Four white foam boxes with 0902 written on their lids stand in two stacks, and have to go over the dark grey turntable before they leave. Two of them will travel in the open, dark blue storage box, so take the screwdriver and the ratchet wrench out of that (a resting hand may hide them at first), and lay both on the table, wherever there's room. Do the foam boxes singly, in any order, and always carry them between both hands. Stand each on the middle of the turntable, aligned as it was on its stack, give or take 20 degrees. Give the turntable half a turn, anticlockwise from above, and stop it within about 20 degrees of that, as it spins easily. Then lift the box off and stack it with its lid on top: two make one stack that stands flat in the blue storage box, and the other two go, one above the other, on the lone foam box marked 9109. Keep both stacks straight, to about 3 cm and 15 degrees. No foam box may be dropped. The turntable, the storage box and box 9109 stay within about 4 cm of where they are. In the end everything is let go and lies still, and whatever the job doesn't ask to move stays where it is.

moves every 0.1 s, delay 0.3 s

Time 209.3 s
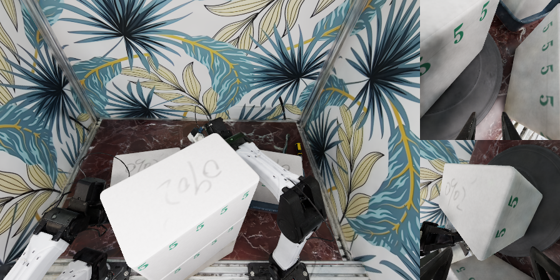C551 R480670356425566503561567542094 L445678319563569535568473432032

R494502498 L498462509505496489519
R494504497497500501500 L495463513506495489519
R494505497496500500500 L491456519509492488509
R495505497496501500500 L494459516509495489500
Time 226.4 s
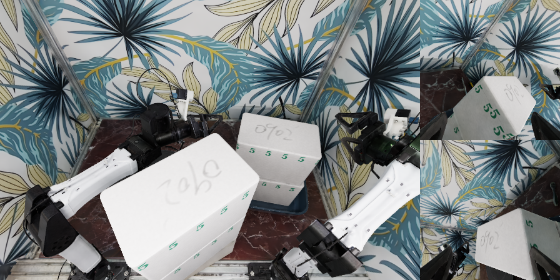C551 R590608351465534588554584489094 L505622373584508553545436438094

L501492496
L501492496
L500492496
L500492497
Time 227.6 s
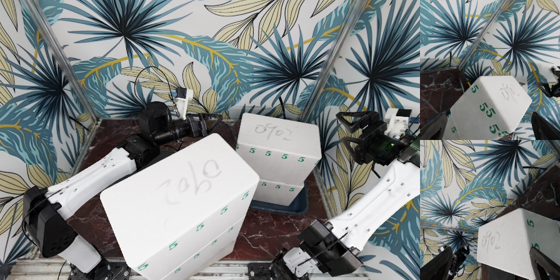C551 R590607351465533588552585488094 L505620372586507551543436436094

hold
hold
hold
hold
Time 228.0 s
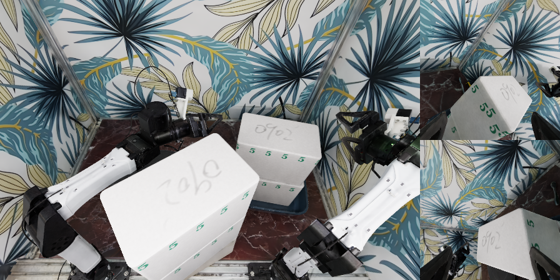C551 R590607351465533588552585488094 L505620372586507551543436436094

hold
hold
hold
hold
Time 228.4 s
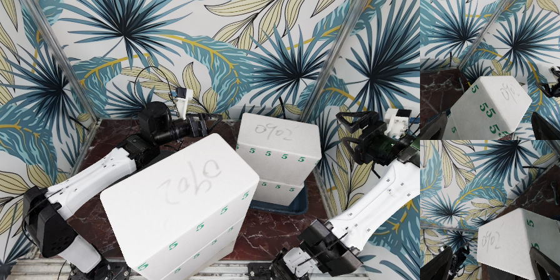C551 R590607351465534588552585488094 L505620372586507551543436436094

done
